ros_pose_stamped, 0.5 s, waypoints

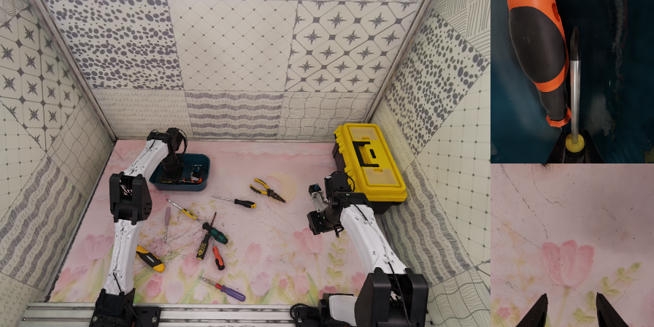R 257 -295 113, 22 6 -97, 26 -97 0, 50. L 493 234 23, 2 0 -100, -99 12 -2, 16. Camera -119 -42 902, 63 -1 -78, 0 -100 1
right_pose: {position: {x: 0.2568, y: -0.2952, z: 0.1134}, orientation: {x: -0.985, y: -0.131, z: -0.114, w: 0.013}}
right_gripper: {position: 0.0497}
left_pose: {position: {x: 0.4926, y: 0.2339, z: 0.0226}, orientation: {x: -0.662, y: 0.749, z: -0.005, w: 0.009}}
left_gripper: {position: 0.0163}

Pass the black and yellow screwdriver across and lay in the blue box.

right_pose: {position: {x: 0.2575, y: -0.2949, z: 0.1132}, orientation: {x: -0.985, y: -0.129, z: -0.114, w: 0.016}}
right_gripper: {position: 0.0498}
left_pose: {position: {x: 0.4853, y: 0.2388, z: 0.0248}, orientation: {x: -0.681, y: 0.732, z: 0.003, w: -0.004}}
left_gripper: {position: 0.0270}
